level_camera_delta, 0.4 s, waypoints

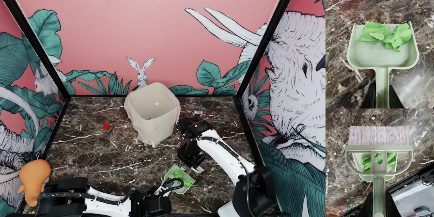R 107 772 307, -11 98 -13, 69 -2 -72, 17. L 16 882 219, 46 72 52, 75 1 -67, 18. Camera 912, 0 78 63, 100 0 0

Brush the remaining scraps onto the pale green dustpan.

R557497557505509489487 L499492531510512491488
